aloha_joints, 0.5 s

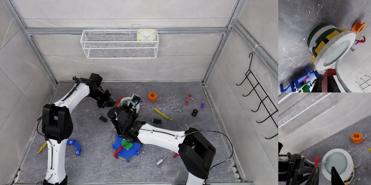R joints 57 100 69 4 56 53, 368 -3 227, 96 -6 -27, -18 -87 -47, 22. L joints -14 129 113 -61 40 -49, 446 85 116, 1 -66 -75, 51 -64 58, 8. Camera -120 -51 885, 65 -1 -76, -2 -100 0
[-0.247, 2.248, 1.980, -1.068, 0.690, -0.859, 0.09, 0.996, 1.751, 1.210, 0.064, 0.981, 0.917, 0.24]

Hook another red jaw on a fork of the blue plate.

[-0.322, 2.139, 1.886, -0.940, 0.795, -1.144, 0.00, 0.996, 1.750, 1.210, 0.064, 0.981, 0.917, 0.26]
